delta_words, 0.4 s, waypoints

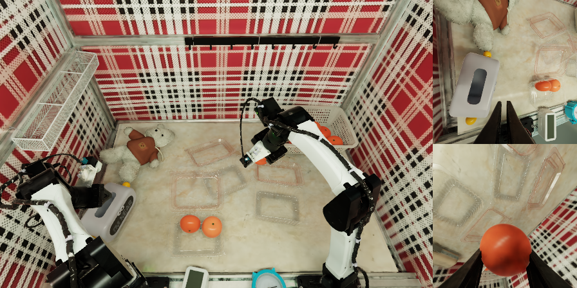R 165 668 506, -10 96 27, -57 -28 77, 60. L -349 680 347, 27 85 45, 96 -27 -7, 10. Camera 890, 0 77 64, 100 0 0

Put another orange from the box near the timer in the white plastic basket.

R right 112 down 19 away 147 tipaway 12 cw 19 tipleft 6 close 19 L right 0 close 1
